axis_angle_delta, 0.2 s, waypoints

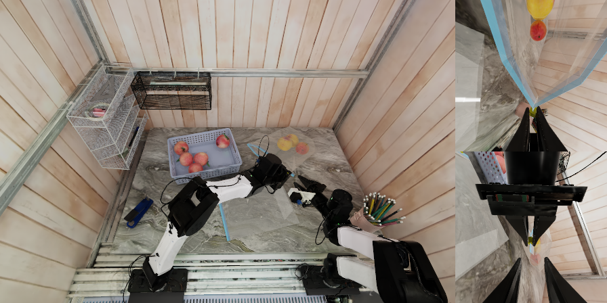R 318 -233 153, 88 44 -17, 33 -32 89, 35. L 360 -200 145, 42 -79 -45, 33 -33 88, 10. Camera -117 72 882, 63 -2 -77, -2 -100 1

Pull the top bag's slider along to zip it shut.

right position: 1.3 0.2 0.2; rotation: 0.14 -0.93 -0.33 1.8; gripper: 3.6
left gripper: 0.0
